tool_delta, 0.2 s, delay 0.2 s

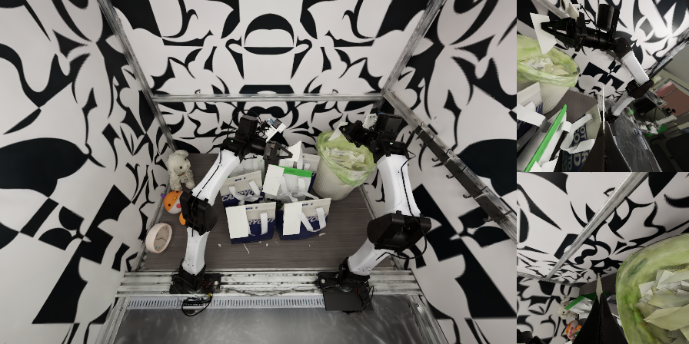R 360 479 624, -35 34 87, 70 72 0, 0. L 120 488 476, 96 10 -26, -15 -59 -80, 0. Camera 893, 1 78 63, 100 -1 0

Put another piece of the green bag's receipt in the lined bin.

R470611510458486498499 L500500500500500500499
